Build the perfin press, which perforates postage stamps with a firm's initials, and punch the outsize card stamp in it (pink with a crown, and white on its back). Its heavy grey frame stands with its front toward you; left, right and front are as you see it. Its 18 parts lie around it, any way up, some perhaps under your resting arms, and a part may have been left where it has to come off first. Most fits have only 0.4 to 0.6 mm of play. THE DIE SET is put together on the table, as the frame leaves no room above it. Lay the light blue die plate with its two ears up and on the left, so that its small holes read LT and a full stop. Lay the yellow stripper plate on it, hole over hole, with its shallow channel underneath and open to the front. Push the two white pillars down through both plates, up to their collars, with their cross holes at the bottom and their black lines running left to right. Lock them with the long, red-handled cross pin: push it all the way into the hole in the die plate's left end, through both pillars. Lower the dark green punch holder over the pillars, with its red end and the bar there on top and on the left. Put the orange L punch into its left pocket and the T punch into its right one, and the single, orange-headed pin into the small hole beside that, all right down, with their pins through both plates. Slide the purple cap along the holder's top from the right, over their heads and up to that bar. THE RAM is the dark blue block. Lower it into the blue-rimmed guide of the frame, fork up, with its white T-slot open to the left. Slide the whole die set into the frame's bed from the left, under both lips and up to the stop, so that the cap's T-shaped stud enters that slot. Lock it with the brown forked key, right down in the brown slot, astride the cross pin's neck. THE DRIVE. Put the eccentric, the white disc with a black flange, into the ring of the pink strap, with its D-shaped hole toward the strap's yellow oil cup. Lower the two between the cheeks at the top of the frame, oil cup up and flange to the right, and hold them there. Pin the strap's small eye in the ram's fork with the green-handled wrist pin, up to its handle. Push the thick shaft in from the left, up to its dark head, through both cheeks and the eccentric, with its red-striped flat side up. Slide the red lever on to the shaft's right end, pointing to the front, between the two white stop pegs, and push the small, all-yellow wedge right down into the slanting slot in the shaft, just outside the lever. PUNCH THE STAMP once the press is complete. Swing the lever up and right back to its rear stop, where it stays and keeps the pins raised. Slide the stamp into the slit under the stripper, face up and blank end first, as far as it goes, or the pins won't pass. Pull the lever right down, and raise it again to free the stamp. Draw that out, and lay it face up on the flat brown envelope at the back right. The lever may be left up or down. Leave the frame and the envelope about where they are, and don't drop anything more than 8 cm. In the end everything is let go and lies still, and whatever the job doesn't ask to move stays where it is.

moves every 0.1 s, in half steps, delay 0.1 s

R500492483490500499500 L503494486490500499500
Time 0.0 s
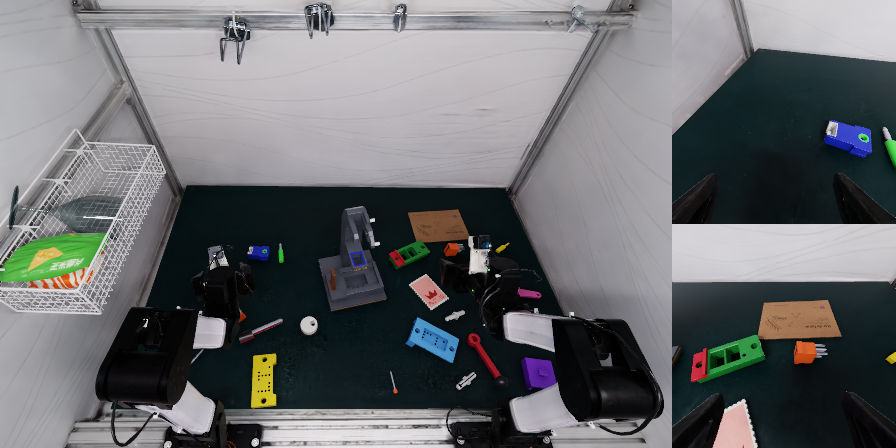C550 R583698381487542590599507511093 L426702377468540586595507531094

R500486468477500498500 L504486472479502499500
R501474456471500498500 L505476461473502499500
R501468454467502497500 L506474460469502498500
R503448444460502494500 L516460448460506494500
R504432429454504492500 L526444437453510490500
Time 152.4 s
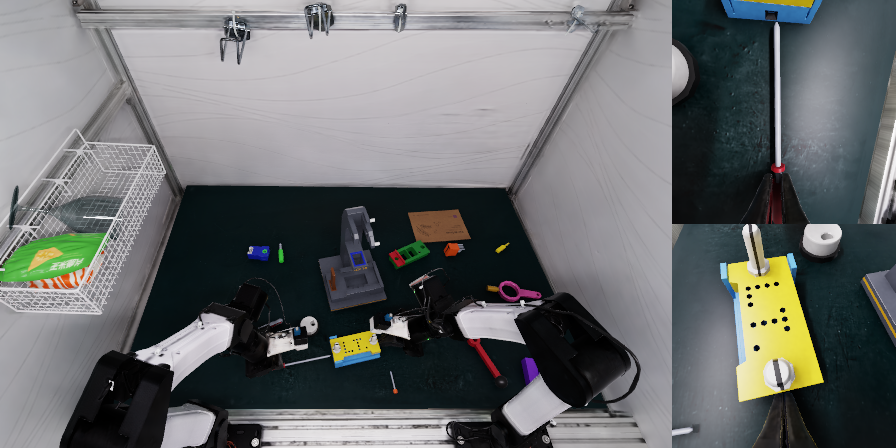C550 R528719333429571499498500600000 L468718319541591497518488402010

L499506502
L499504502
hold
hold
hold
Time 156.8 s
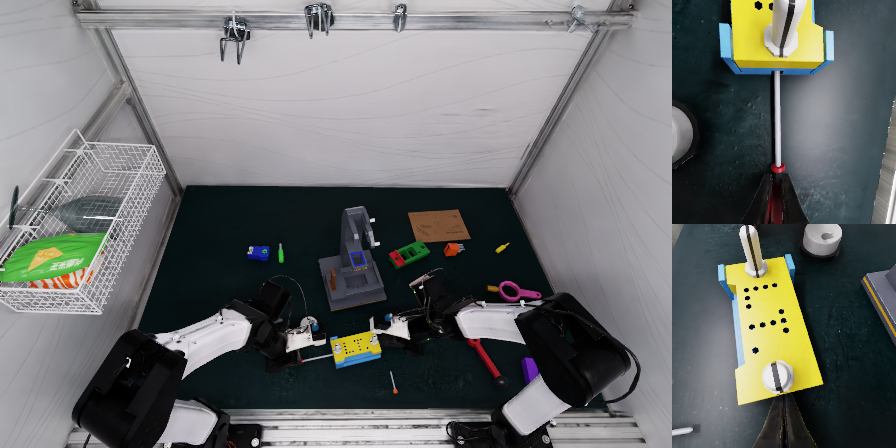C550 R528719333429571499498500600000 L479719321544590497518488402010

L501502503
hold
hold
hold
hold
L497502501
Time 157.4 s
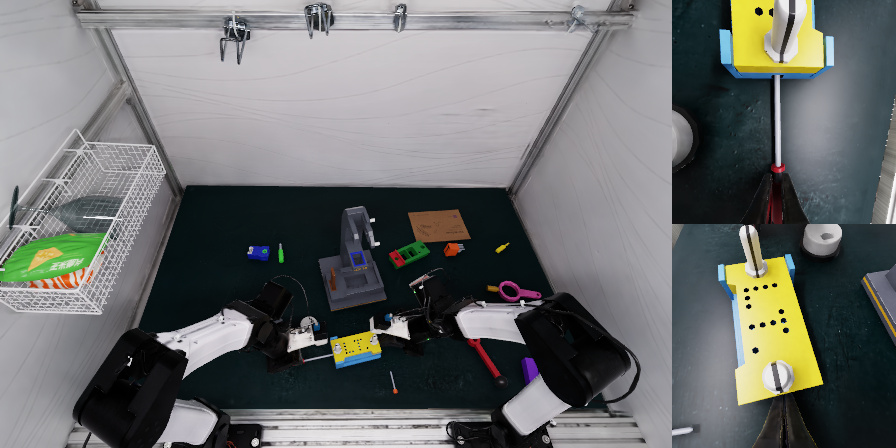C550 R528719333429571499498500600000 L480719321544590497518488402010

L497502503
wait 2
L496502501
L496502501
L509502503
L521502505
L533500509
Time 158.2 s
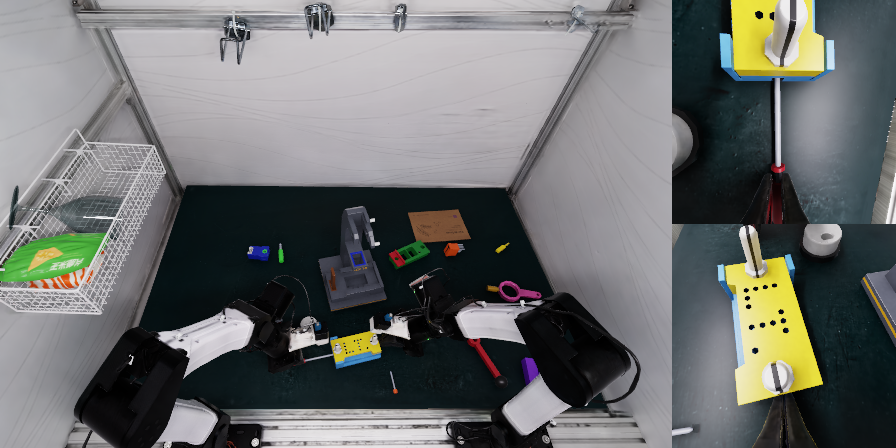C550 R528719333429571499498500600000 L481719322543590497518488402010

L534500512501498498500
L525502509
L523500508
L525500509
L527502507
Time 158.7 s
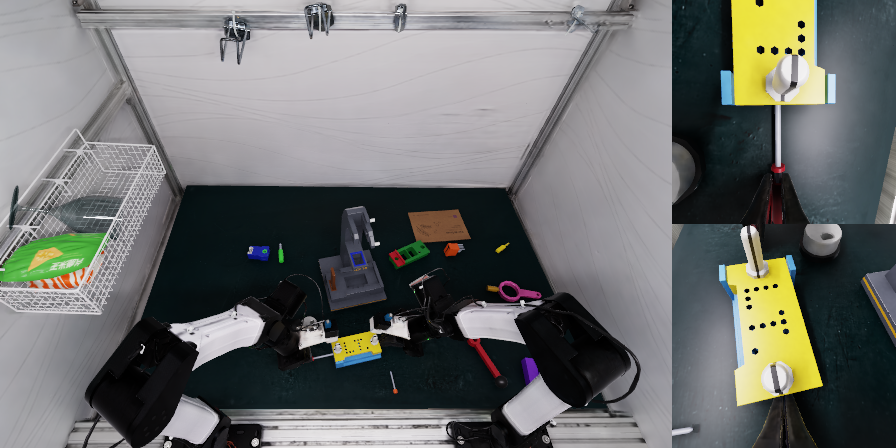C550 R528719333429571499498500600000 L486719323542591497519488403010

L519502507
L517502506
L517500506
L521500505
L521500505
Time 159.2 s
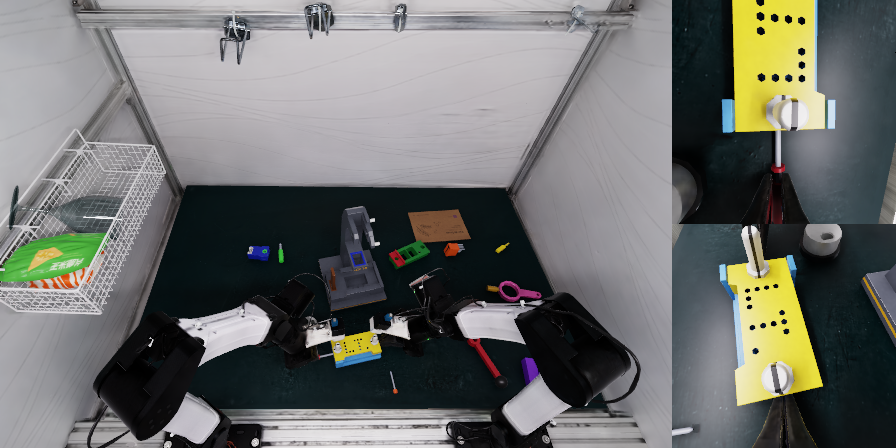C550 R528719333429571499498500600000 L490719324542590497519488403010

L516500503
L509500503
L506502502
L504502501
L504500501
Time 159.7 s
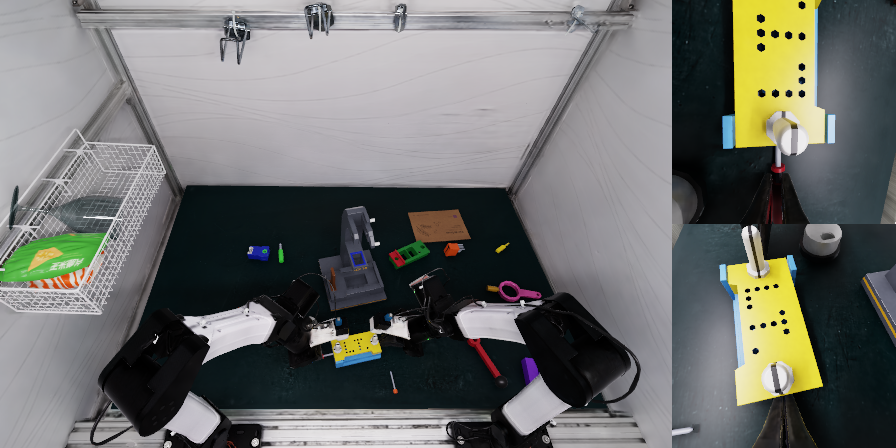C550 R528719333429571499498500600000 L491719324543590498520488403010

L504500501
L504502501
L504502501
L504500501
hold
L504500501
L504500501
hold
L504500501
L514500503
L520500505
L523500506
L516500503
L516500503
L516500503
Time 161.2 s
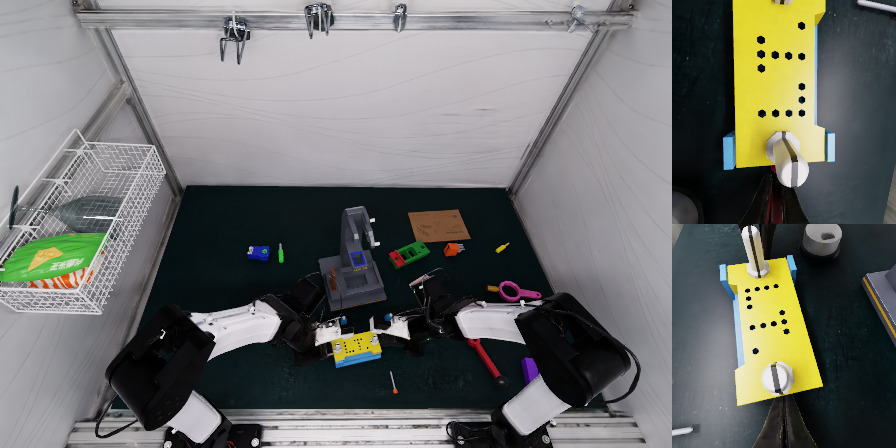C550 R528719333429571499498500600000 L495719325543590498519488403010

L520500505
L520500505
L514500503
L508500501
hold
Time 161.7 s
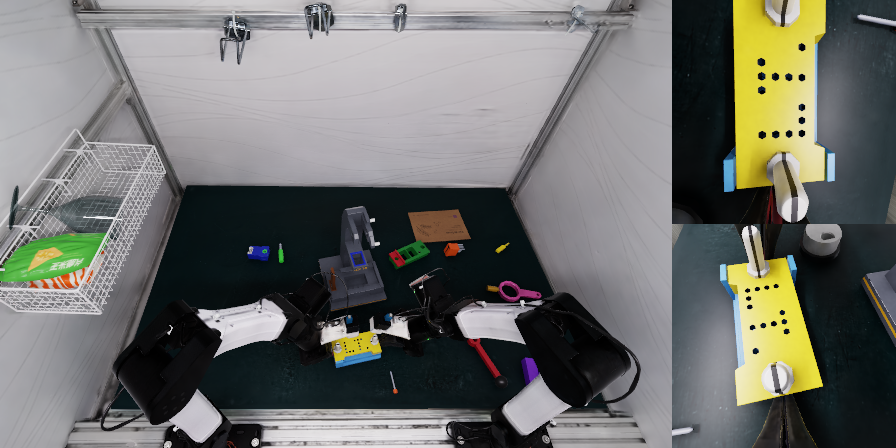C550 R528719333429571499498500600000 L497719326543590498519488403010

hold
R512476496495500496500 L502500501500502500514
R523452489491500495500 L503500499500502500514
R539436484496502494514 L483472494496504501509
R555440477498506495507 L464440487493504502500
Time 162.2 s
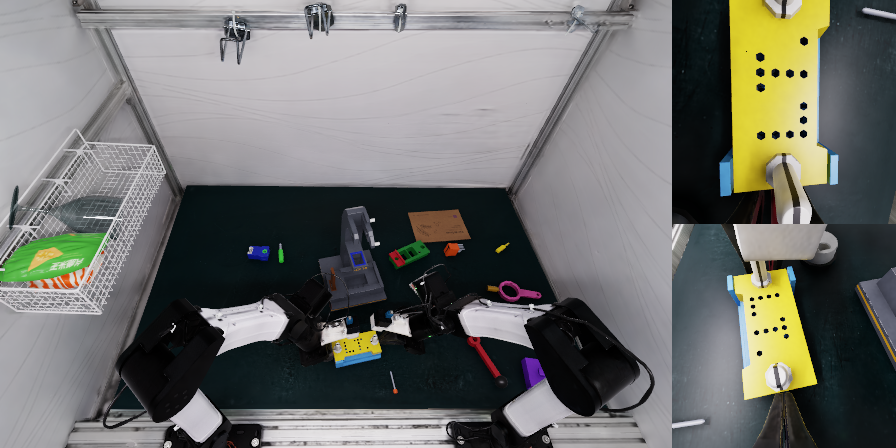C550 R529713334429571499498499600001 L497720325541591497519488403023

R575478461496510488512 L452418492496504494500
R587510452495512483505 L455404501500504483500
R598538445495512477506 L460406501500504475500
R576544452495508479500 L475432493497508478500
R557538469497504478511 L468438493500502477500
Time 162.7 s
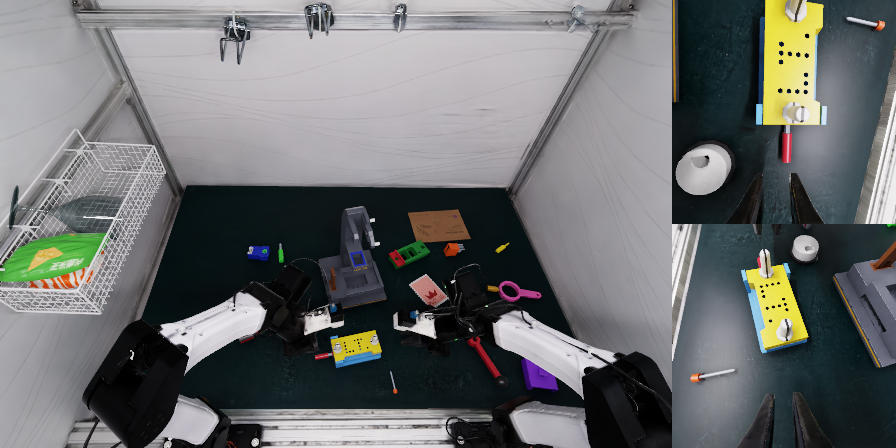C550 R544706329433574509507494600014 L487707328545589499522487403023

R546534482497500478511 L456436499503496473500
R549534487498500476506 L442430507509488469500
R555532489500500475500 L435434498511486468500
R556530492501498473500 L434444483511486468500
R551526493502498475500 L447456477510490472500
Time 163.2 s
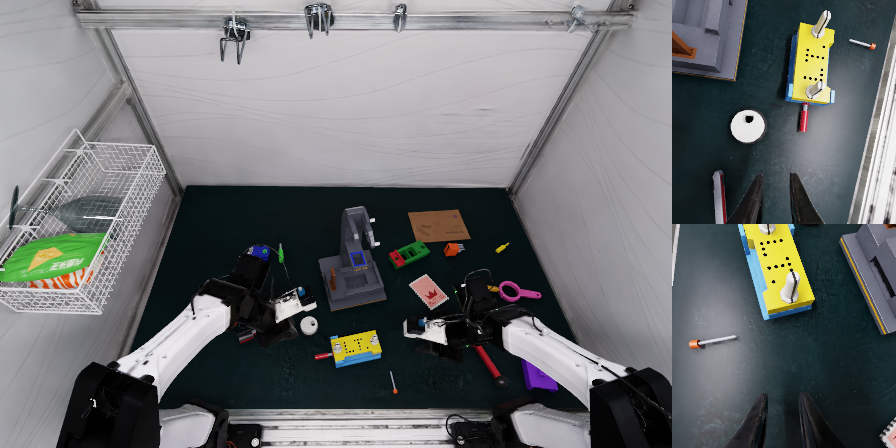C550 R551709329442580511507491599024 L474697332555582512535491407023

R550514515500494470511 L454460475514490473500
R551498541499490466511 L456464474518490472500
R544492549499490468506 L464468475517492474500
R538490556496488469511 L475478474519494475500
R532494549492486470511 L485488476521498476500
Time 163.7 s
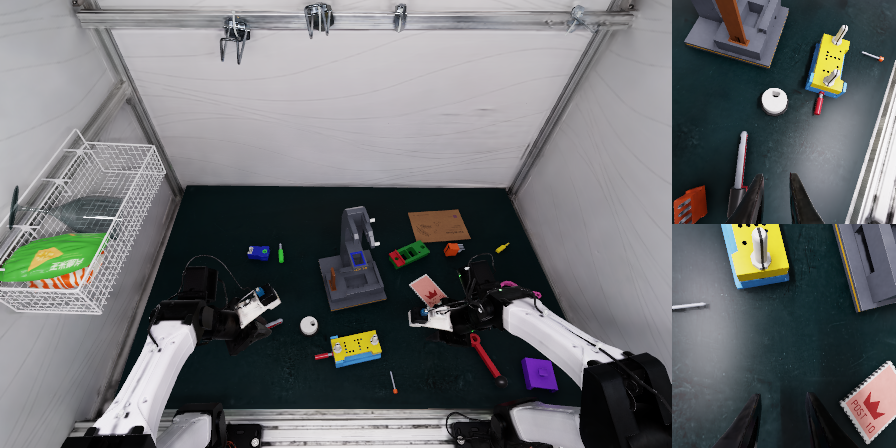C550 R557706338454588514501485599039 L462693331560574529547496412023

R529492557490484469506 L484498473523496476500
R525498536491490476500 L494490481521500482500
R522500535491488478511 L508484488518506485500
R520500539487488476511 L517480493513510488500
R515496560488486475506 L515484493508508490500
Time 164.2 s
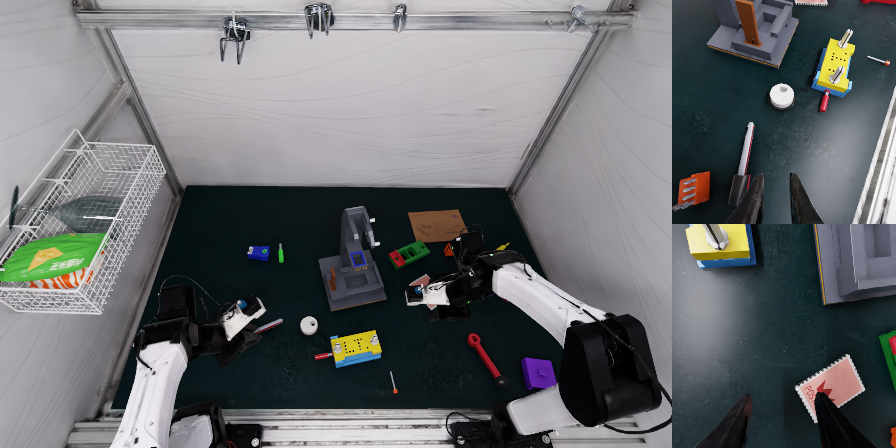C550 R558702351465593509491487599055 L458694328563568537551499414023

R510496569490484475511 L513486494508506490500
R510500563488484475511 L513486494507506492500
R509504558485482476507 L511488493505506491500
R511512529486486480500 L508492494504504495500
R507516530486486480511 L504496495
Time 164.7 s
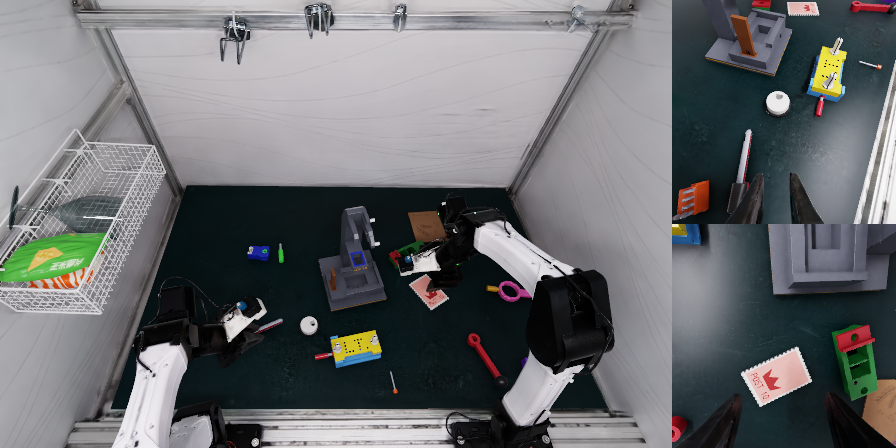C550 R558697371473596509482485597066 L460693328567565537548501412023

R503520535486486478511
R496518560486484478506
R501522540488486481500
R501530534486486478500
R500536532485484478500
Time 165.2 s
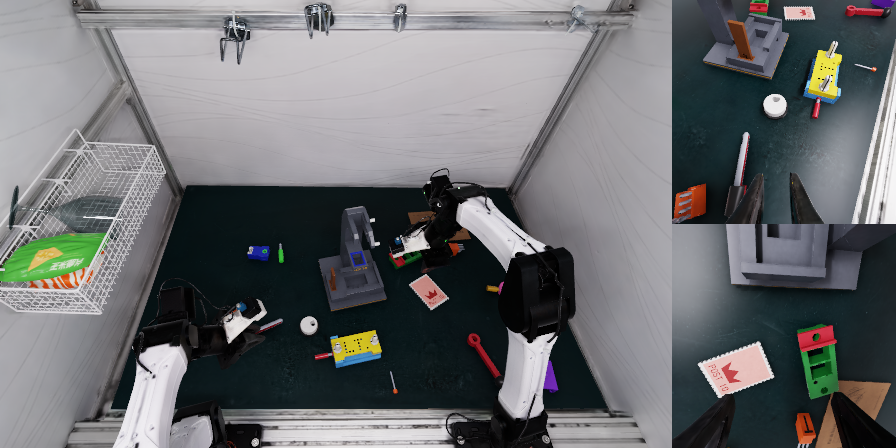C550 R555696383481598508474487596076 L460692327567564537548500412023

R493538544487482476500
R498542537486484478500
R504546518485484478500
R507544509485486478500
R509544503484486480500
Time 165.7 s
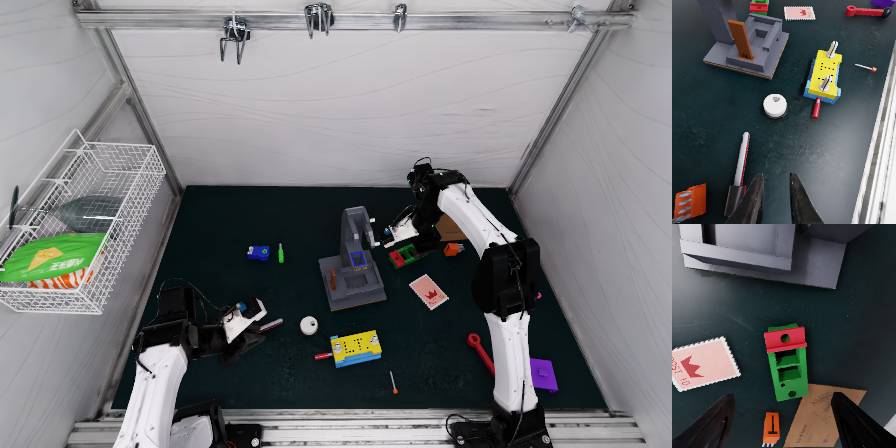C550 R551698395488599508464488593076 L460692327567564537548500412023

R509544499486488480500
R511544493485490482500
R512542491484490484500
R510542495486490485500
R510542497486492485500
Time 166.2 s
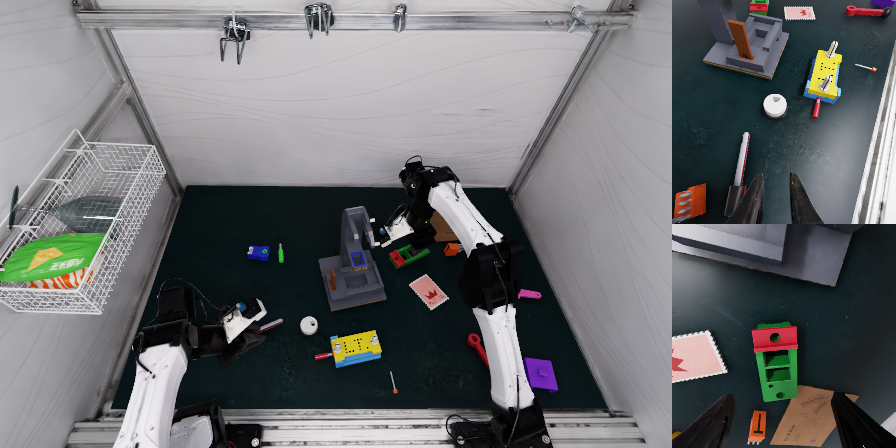C550 R551700398493599507459491591076 L460692327567564537548500412023

R509544493486492485500
R508540488486494487500
R511538481485494488500
R513534481487496489500
R513534481486498491500
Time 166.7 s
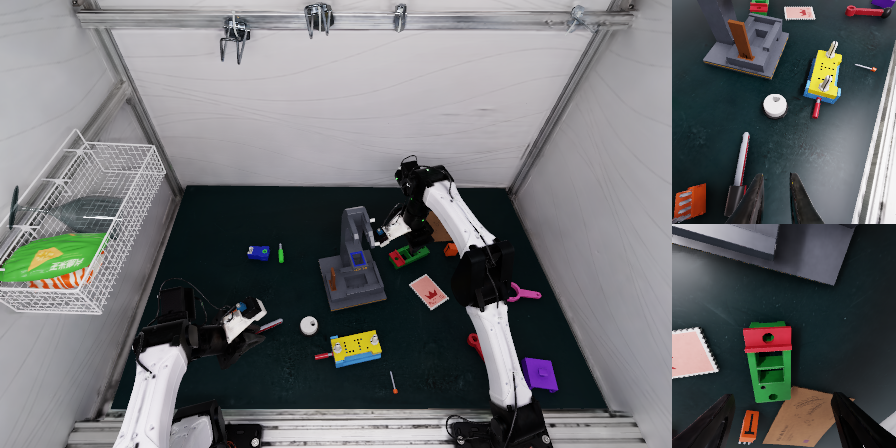C550 R550702400495600507456492590076 L460692327567564537548500412023

R512534483488498492500
R512534483488498492500
R512532483488498492500
R508524488491498495500
R505516491493500495500
